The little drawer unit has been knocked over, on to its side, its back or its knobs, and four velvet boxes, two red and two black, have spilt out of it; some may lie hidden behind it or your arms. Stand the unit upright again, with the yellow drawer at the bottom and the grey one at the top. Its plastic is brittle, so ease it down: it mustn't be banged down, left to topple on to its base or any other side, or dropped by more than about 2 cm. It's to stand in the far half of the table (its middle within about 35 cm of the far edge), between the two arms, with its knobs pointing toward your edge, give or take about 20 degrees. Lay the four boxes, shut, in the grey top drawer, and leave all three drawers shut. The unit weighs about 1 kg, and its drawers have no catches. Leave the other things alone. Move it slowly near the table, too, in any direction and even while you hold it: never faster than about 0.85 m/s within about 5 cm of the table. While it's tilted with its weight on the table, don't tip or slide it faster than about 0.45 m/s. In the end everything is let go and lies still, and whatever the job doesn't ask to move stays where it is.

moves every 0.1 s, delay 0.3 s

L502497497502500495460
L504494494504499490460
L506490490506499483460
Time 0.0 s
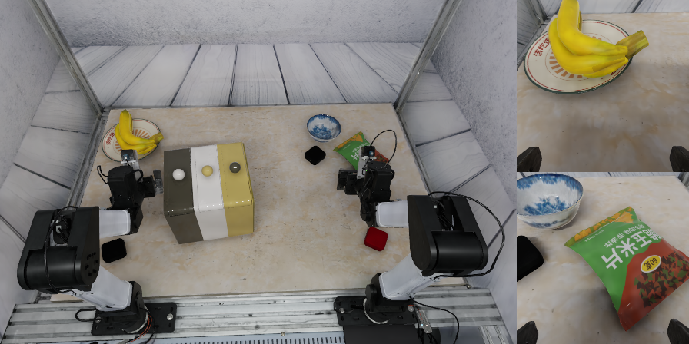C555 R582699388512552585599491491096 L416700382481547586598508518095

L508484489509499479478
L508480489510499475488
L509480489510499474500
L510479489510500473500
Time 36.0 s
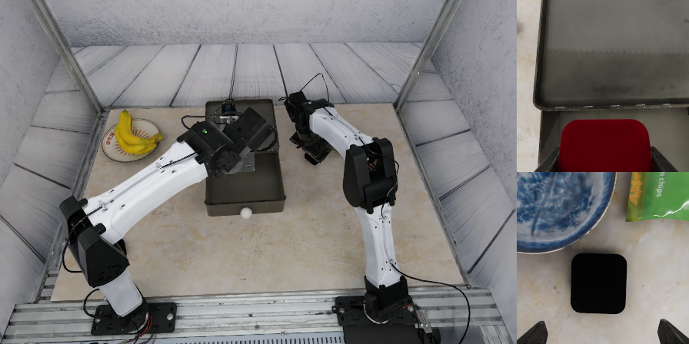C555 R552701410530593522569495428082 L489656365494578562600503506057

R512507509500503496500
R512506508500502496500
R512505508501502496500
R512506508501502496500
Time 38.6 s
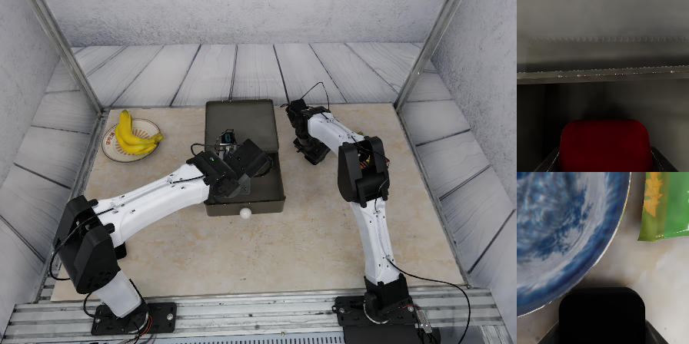C555 R556712415534592520566492425055 L486678362491580560600507506057

R492461490500498500490 L502481505502498497508
R488442488501497500490 L501466504502498498500
R482430483503492501490 L498446504501498498500
R478420478505488502490 L495436502
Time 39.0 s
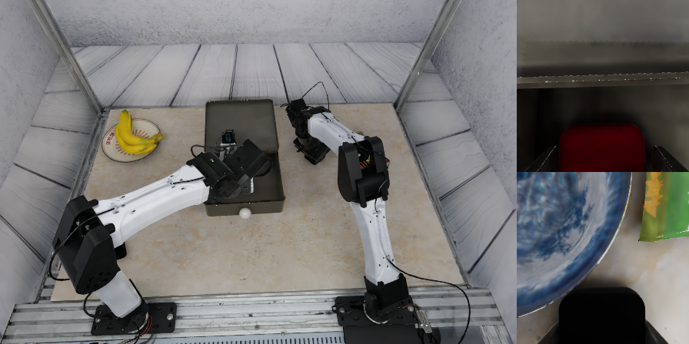C555 R556712414534592520566492425055 L487677363493579561600505506068

R483434482505490502490 L491459499498498501515
R486443483504490502490 L476484493492496503515
R487455482502490501490 L462504488486495505508
R486458481501489501490 L458501487485494503500
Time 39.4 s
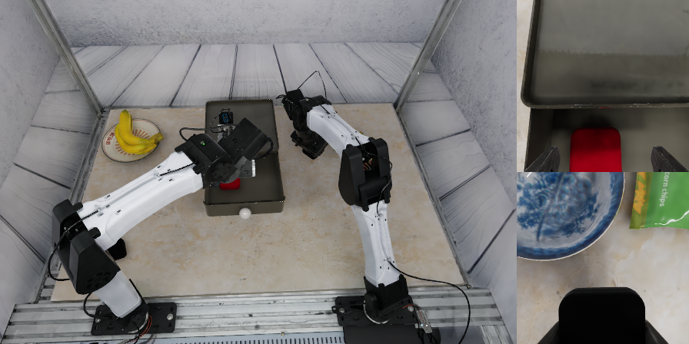C555 R550694410532592525572494431055 L488655365498575566600497507074

R481450480503488502490 L457498484486494499500
R480443480504487503490 L458498482487495497500
R481440481505488504490 L458503481487495497500
R481442480505487504490 L459513480486496499500
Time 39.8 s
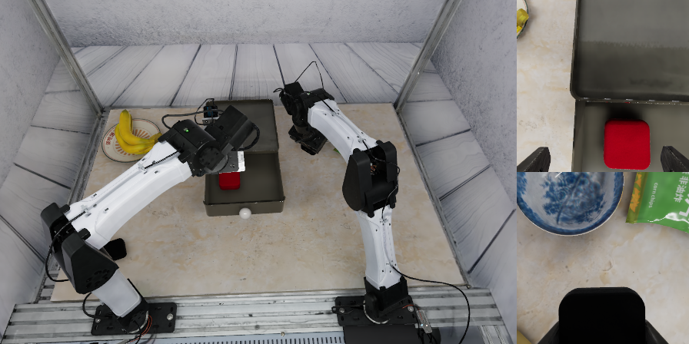C555 R548688406532592525577491437055 L478657362491582557599502512082

R480445477504487504490 L462520479485497500500
R479449476503486504490 L464523480485498499500
R476451474503486505490 L465523480487499499500
R475453472503485505490 L466524480488499498500
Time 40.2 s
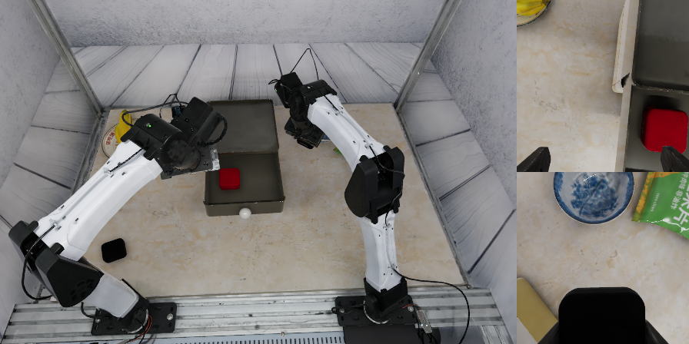C555 R542673401528591532585493447055 L462656357491588547598499521082

R475455471503485505490 L468524481489500498500
R472458469503484505490 L471525482490500498500
R470461468504483505490 L472527483491500498500
R469465468503483505490 L474528484492500498500
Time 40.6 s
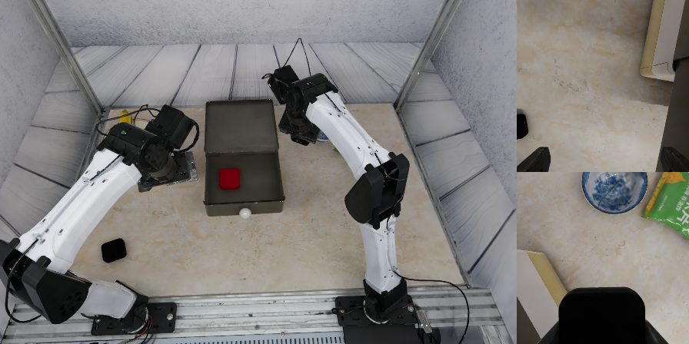C555 R535663395522590537591494459055 L450663350490593536597500526082

R467470468504483505490 L475528486494500497500
R466477468503483505490 L475528488494501497500
R466481468503484506490 L476528489495501497500
R465486469504484506490 L476528489495501497500
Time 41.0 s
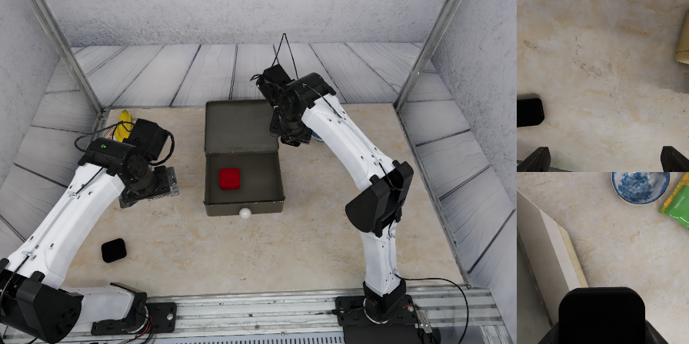C555 R525656387515590541597495475055 L439672343490596527595501530082

R464490471504485507490 L477528489495502497500
R464492473505485507490 L476527489495502497500
R466492478505487508490 L476528489495502498500
R469493481505488508490 L475529489495502498500
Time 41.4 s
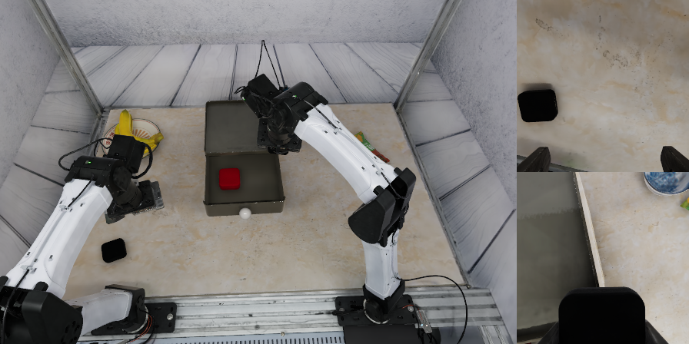C555 R517656379510590543599495489055 L430680338491597521594501533082

R471492483504490508490 L476528489496502497500
R479490488504493508490 L475528489496502497500
R485489491502495507490 L477526491497503497500
R492489494502497507490 L480523493497503498500
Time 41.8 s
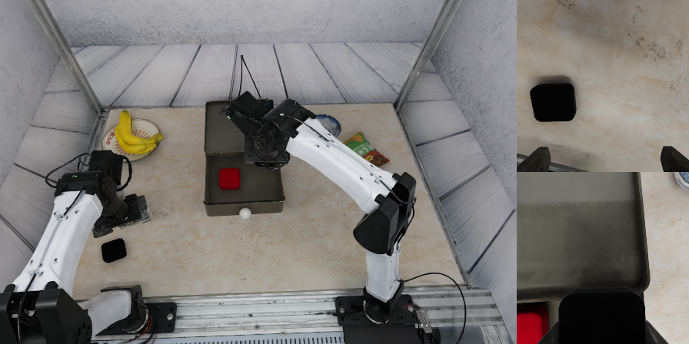C555 R507658371503589546600495502055 L420690331492599514593502537082

R494487496502498507490 L484519495497504498500
R495487496502498507490 L487517497498504498500
R495487495501498507490 L489515497497503497500
R496488495501498506490 L492513497498502497500
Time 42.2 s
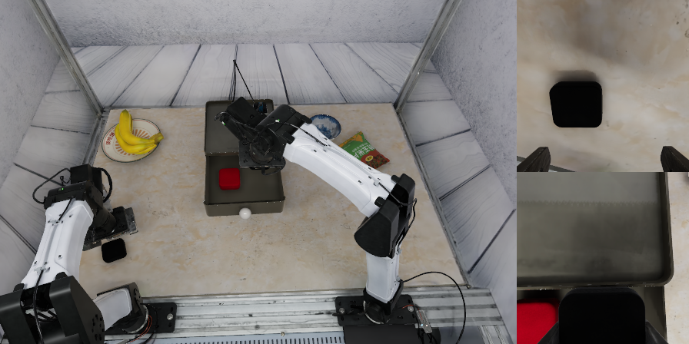C555 R505659370501588547600496505055 L412697327492599510592503538082

R497491497501499504490 L494511498498502497500
R498496498 L496511497498502497500
R498501499 L496511497497502497500
R499503499 L496511497497501497500
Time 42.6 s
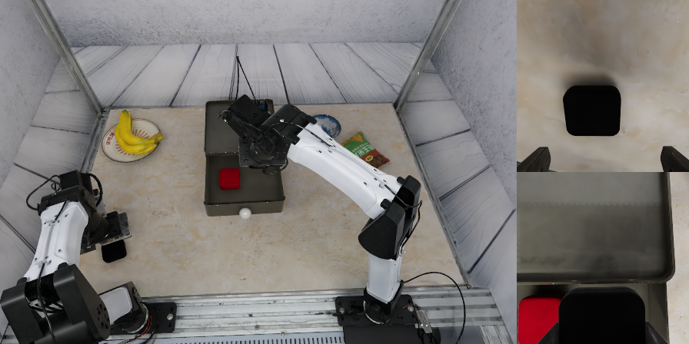C555 R504655369496588548600502506055 L408701326493599509593503538082

R500503500 L496510497497501497500
R500502500 L498508498498501498500
L500507499498501498500
L502506499499501497500
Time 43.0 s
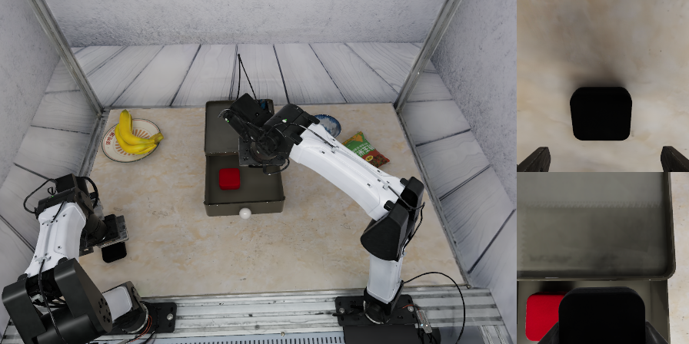C555 R503655368495588548600502506055 L406702325493600507593504537082

L502505499498500497500
L502504499498500497500
L502504499498500497500
L502503499
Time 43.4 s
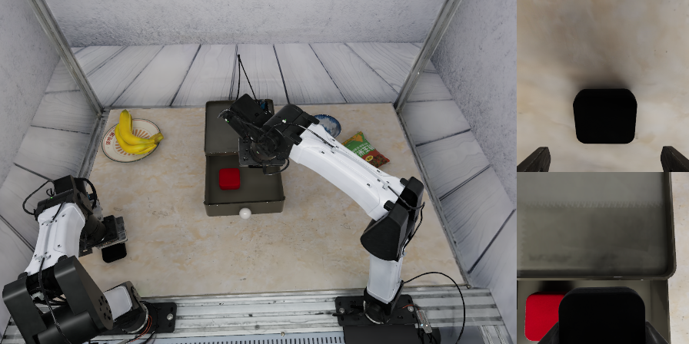C555 R503655368495588548600502507055 L405703324493600507593504537082

hold
hold
hold
hold
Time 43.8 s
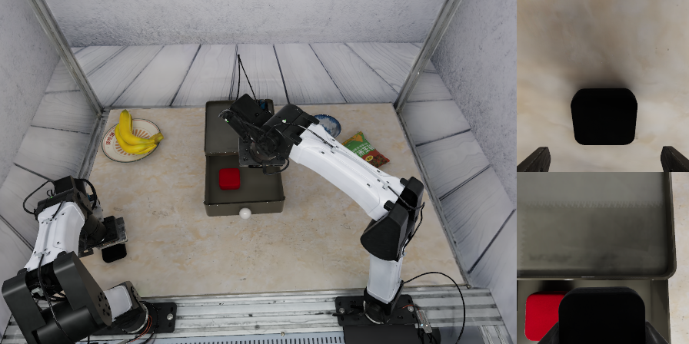C555 R503655368495588548600502507055 L406704324495600506593502537082

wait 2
R501511498498500498490 L498509501500500500505
R502521496497500496490 L497519502500500500505
R502535496495500495490 L497527503
R501543497494500494490 L497530504
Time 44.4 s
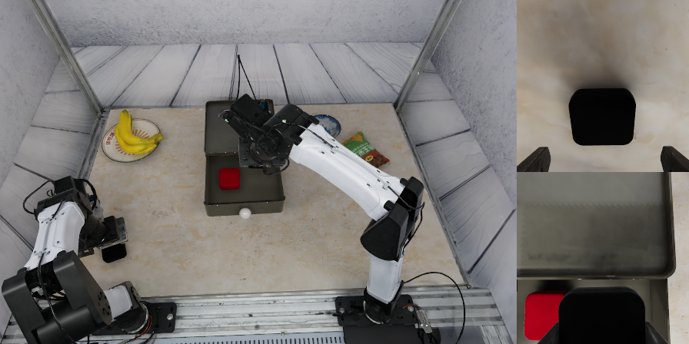C555 R503655368495588547600502507055 L406705324496600506593502537084

R500541500495501496490 L496523507503500502500
R497539502495501497490 L496517509504500502500
R497532502496501498490 L496508509504500502461
R497525502497500499490 L496503507503500502461
